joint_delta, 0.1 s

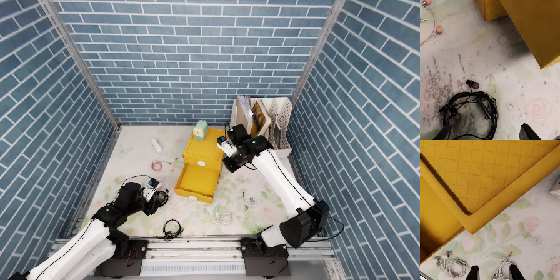R joints 26 84 88 -73 -4 -11, 286 -157 238, 30 22 -93, 61 -80 1, 26. L joints -25 40 19 -24 10 9, 199 177 89, 54 -45 -71, -63 -78 2, 57. Camera -117 -51 891, 64 -2 -77, -1 -100 2

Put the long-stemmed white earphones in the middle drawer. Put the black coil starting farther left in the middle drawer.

R514430452487482445501 L624600549474640691501
